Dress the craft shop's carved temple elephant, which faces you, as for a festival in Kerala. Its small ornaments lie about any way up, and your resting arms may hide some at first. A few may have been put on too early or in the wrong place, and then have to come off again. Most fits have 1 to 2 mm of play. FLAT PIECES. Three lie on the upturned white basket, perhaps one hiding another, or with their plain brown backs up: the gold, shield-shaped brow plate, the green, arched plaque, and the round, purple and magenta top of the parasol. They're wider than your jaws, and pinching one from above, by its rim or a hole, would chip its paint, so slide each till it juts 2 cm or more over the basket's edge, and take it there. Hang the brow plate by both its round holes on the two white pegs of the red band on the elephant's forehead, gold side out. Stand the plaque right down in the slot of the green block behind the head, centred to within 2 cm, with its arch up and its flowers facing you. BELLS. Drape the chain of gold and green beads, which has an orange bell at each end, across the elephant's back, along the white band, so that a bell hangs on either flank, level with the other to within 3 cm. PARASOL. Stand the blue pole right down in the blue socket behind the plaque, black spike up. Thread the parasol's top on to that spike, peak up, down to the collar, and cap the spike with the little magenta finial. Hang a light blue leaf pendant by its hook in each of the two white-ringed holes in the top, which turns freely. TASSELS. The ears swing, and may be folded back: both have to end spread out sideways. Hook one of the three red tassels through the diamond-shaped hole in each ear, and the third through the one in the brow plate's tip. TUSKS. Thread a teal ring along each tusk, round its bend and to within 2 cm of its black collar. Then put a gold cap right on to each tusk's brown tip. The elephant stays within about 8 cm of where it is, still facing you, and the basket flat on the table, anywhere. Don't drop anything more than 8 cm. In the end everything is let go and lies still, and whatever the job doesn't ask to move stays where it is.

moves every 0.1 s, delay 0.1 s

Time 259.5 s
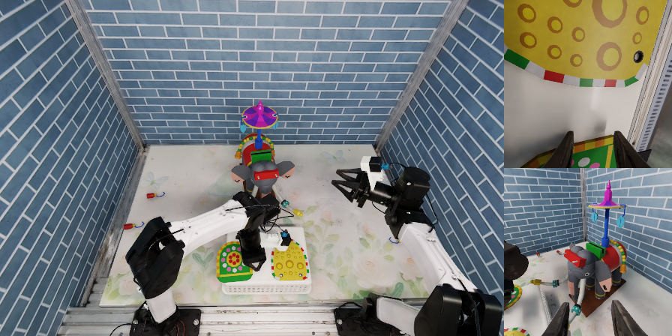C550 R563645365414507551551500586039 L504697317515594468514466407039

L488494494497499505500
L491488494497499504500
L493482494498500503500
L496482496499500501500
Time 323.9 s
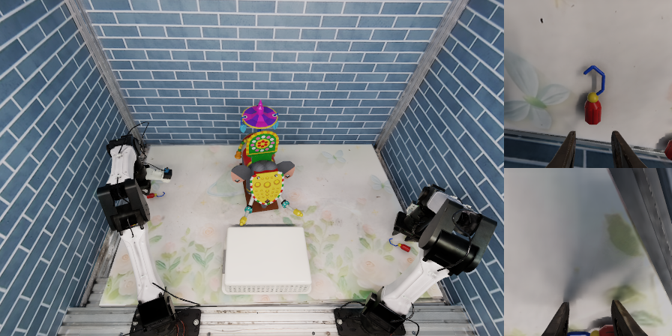C550 R643720351501600498585498447027 L397710394500600499520499402035

R499500501500499501485
hold
hold
hold
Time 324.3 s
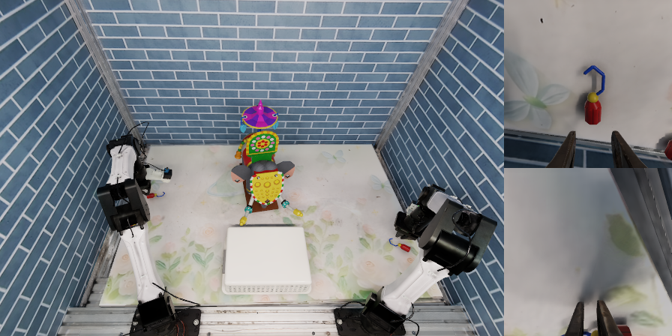C550 R642720351500600499585499447012 L397710394500600499520499402035

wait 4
R500484498499499500523
R499468494498498500523
R494457495497490499513
R490453495497482499500
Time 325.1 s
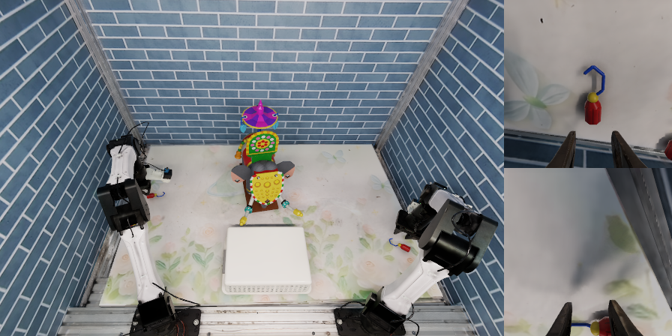C550 R643714352500600499586499449034 L397710394500600499520499402035

R487460493495468499500
R485470491493457499500
R487478488491446498500
R490479487491438496500
